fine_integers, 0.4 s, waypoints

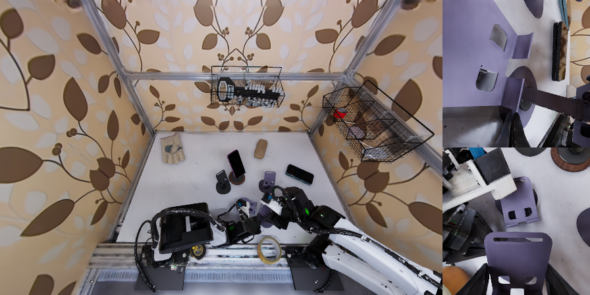R 156 -144 85, 29 49 -82, 85 -52 -1, 57. L 134 -111 14, 41 -72 -56, -2 -63 78, 0. Camera -61 63 802, 64 1 -77, 1 -100 0
15553,-14429,8450,-23926,-13329,-7467,5732,13426,-11115,1387,22035,2037,4857,0

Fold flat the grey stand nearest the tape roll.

14120,-16352,7176,-25268,-17095,-1332,1676,12931,-9530,-1088,23028,1859,4681,0
